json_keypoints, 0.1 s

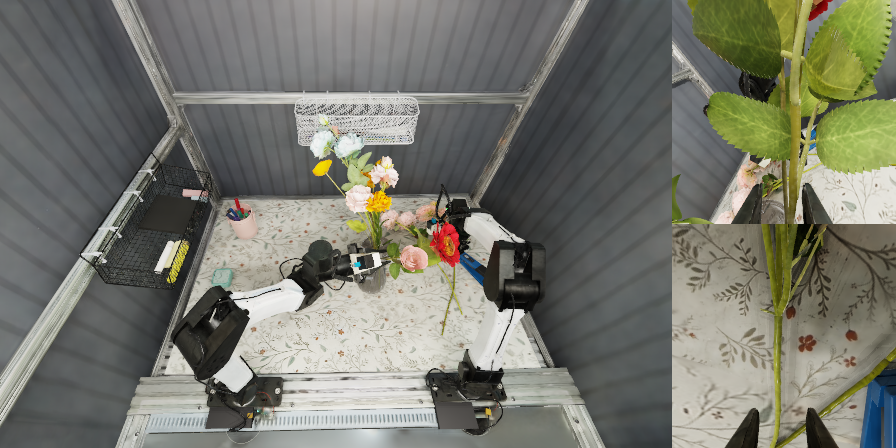R 393 -329 62, 9 3 -100, 38 -93 1, 30. L 270 -79 268, 22 -98 1, -84 -19 -52, 23. Camera -123 56 894, 63 -1 -78, -2 -100 0
{"right": {"points": [382.6, -332.1, 182.0, 383.7, -305.7, 62.2, 402.7, -352.2, 62.7]}, "left": {"points": [243.2, 38.2, 266.9, 251.5, -83.0, 256.4, 287.7, -74.7, 278.8]}}

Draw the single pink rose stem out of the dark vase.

{"right": {"points": [338.5, -344.1, 270.2, 355.3, -297.1, 157.4, 383.4, -346.8, 155.3]}, "left": {"points": [249.0, 29.2, 258.6, 259.8, -91.5, 244.8, 296.4, -82.8, 267.2]}}
